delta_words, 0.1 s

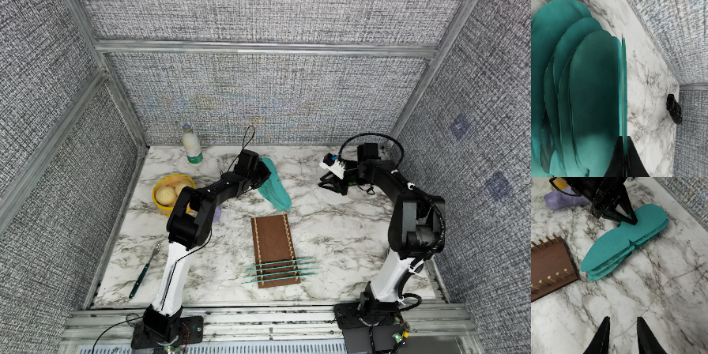R 231 753 564, -72 63 29, 38 1 93, 25. L 33 834 666, 55 57 61, 60 -78 19, 2. Camera 896, 2 79 61, 100 -3 0

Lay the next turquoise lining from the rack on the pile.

R right 0 open 1 L right 1 up 2 tipaway 0 close 2
